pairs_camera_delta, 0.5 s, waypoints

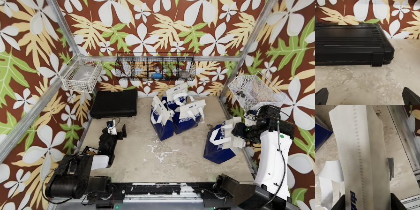R 421 152 648, 5 31 95, 92 35 -16, 53. L -268 141 830, -1 -60 80, 100 -3 -2, 94. Camera 839, -1 -66 -75

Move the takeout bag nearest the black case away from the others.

R: position x=+0 y=+5 z=+6 rotation rx=+0.2 ry=-0.4 rz=-0.2 grip=-3 | L: position x=+0 y=+0 z=+0
